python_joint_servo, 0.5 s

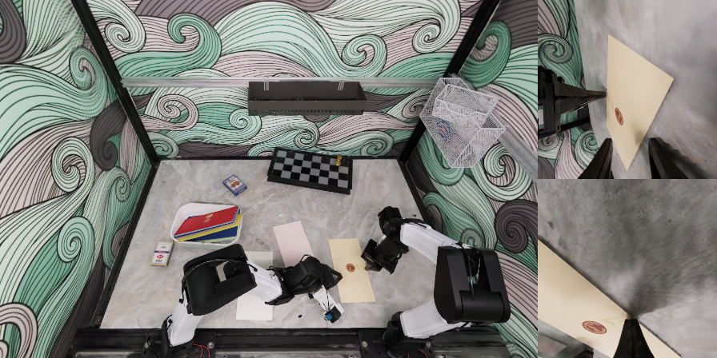R joints -2 88 44 -49 -12 35, 222 -279 18, -2 21 -98, -61 -78 -15, 0. L joints -67 116 50 35 4 92, 178 -159 29, 26 -81 -52, -16 49 -85, 35. Camera -128 53 884, 65 0 -76, -1 -100 0
right.servo_j([-0.039, 1.540, 0.777, -0.849, -0.208, 0.612])
right.gripper.move(0.000)
left.servo_j([-1.170, 2.033, 0.873, 0.605, 0.066, 1.601])
left.gripper.move(0.035)

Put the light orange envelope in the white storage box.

right.servo_j([-0.041, 1.553, 0.755, -0.799, -0.209, 0.610])
left.servo_j([-1.172, 2.053, 0.867, 0.633, 0.065, 1.601])
left.gripper.move(0.036)
